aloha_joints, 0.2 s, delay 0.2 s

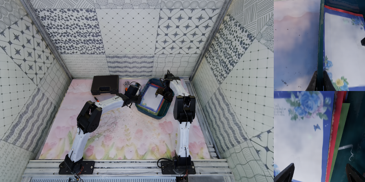R joints 1 132 115 -66 -11 27, 475 -260 47, 8 20 -98, -44 -87 -22, 93. L joints -39 132 101 -14 -3 -18, 476 -74 62, 56 -42 -71, -41 -89 21, 8. Camera -110 -59 890, 62 0 -78, 0 -100 0
[-0.689, 2.296, 1.762, -0.246, -0.056, -0.310, 0.09, 0.010, 2.308, 2.006, -1.160, -0.200, 0.480, 0.99]

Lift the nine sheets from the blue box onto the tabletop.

[-0.689, 2.295, 1.762, -0.246, -0.055, -0.309, 0.04, 0.014, 2.300, 1.935, -1.065, -0.244, 0.498, 1.00]
